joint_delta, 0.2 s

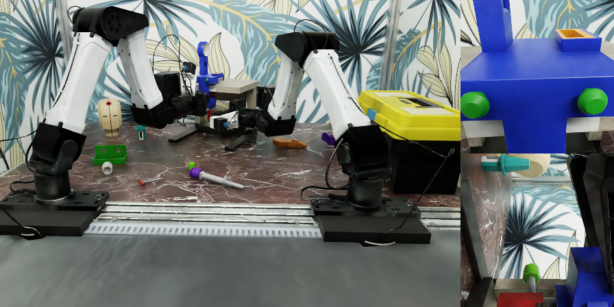R joints 24 136 66 70 -39 -91, 465 16 98, 46 89 0, -1 1 100, 0. L joints -31 120 47 75 -8 1, 458 54 148, 92 -40 2, -40 -92 0, 26. Camera -658 -73 354, 95 4 -32, 4 -100 0

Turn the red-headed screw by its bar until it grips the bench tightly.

R488515515488482493500 L500500500500500500474
